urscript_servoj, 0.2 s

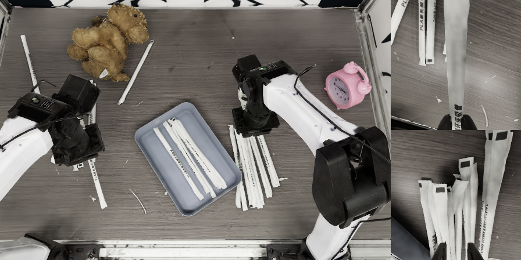R joints 22 112 83 -67 -3 12, 308 -173 59, -13 0 -99, 17 -99 -2, 17. L joints -19 87 67 -69 -3 -41, 237 224 115, -3 5 -100, 36 -93 -5, 7. Camera 52 -29 843, 32 0 -95, 0 -100 0
servoj([0.3900, 1.9585, 1.4429, -1.1633, -0.0520, 0.2078]) # right
rq_move(203) # right
servoj([-0.3357, 1.5242, 1.1644, -1.2041, -0.0474, -0.7099]) # left
rq_move(233) # left

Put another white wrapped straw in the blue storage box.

servoj([0.3913, 1.9747, 1.4880, -1.1679, 0.0097, 0.2063]) # right
rq_move(205) # right
servoj([-0.4679, 1.5352, 1.1898, -1.2207, -0.0310, -0.9016]) # left
rq_move(237) # left
